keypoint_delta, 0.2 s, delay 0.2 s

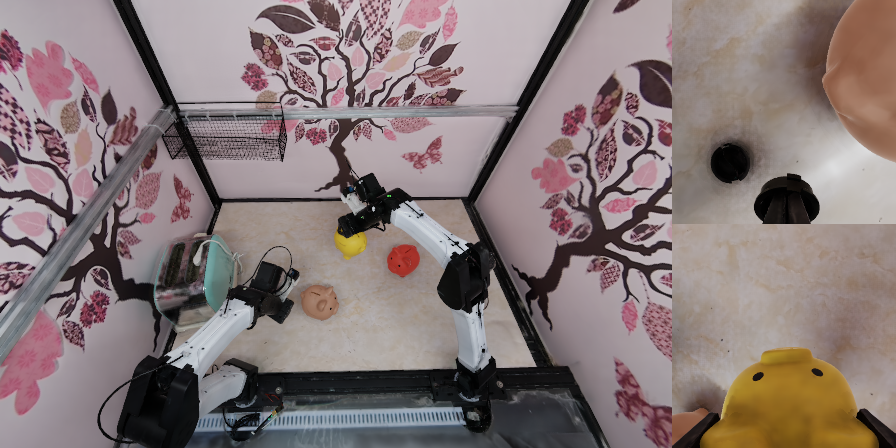R 47 693 571, -42 84 34, 82 19 54, 80. L -165 815 351, 17 93 33, 85 4 -53, 1. Camera 883, 0 76 65, 100 0 0

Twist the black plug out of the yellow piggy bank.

R480528508576536512509502470 L491517503466516447470518435
